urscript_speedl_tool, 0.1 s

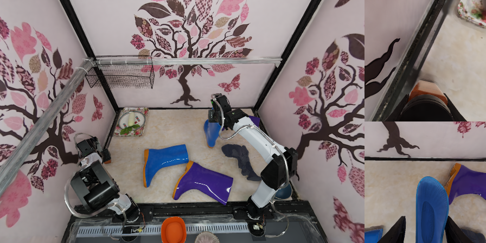R 192 625 572, 0 68 73, 100 -2 2, 52. L -471 814 408, -25 83 50, 90 0 44, 44. Camera 882, 0 77 64, 100 0 0

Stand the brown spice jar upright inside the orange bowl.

speedl(in_tool([0.000, 0.004, 0.000, 0.05, 0.01, -0.01]), a=5) # right
rq_move(113) # right
speedl(in_tool([-0.007, 0.001, 0.008, 0.04, 0.00, -0.06]), a=5) # left
rq_move(255) # left
